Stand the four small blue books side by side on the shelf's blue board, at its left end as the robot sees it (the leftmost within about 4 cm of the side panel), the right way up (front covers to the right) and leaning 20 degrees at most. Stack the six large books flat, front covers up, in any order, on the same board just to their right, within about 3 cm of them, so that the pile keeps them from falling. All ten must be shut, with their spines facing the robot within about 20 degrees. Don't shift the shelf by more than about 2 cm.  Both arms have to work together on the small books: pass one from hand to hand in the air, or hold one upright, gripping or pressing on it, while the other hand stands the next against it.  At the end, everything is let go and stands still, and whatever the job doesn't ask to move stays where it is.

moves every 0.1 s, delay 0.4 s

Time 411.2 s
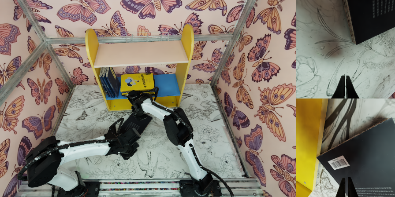C551 R487715382483595526540531414004 L480711329530591529571458557004

R496500501 L498509497498501502500
R497502501 L498508498
R499505500 L498507498
R501506499 L498506498
R501506499 L499504499
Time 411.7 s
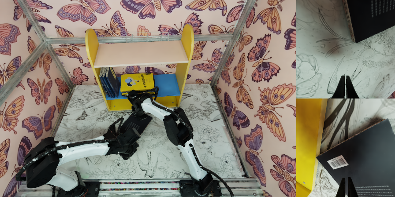C551 R487714382483595526540531414004 L480711329529592528572460557004

R500505499 L499503499
R500504500 L499503499
L499502499
hold
hold
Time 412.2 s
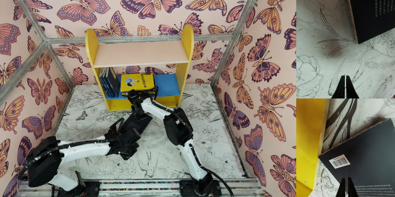C551 R487714382483595526540531414004 L479713328528592527572462557004

hold
hold
L498499503501508500500
L496499505501516501500
L495499506501523501500
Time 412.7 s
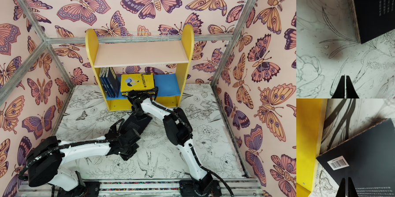C551 R487715382484595525541530414004 L479713328528592526573462557004

L494499507501527501500
L490498512502528501500
L486499516502528501500
L482498521501528502500
L482497522501528502500
L484494524502529501500
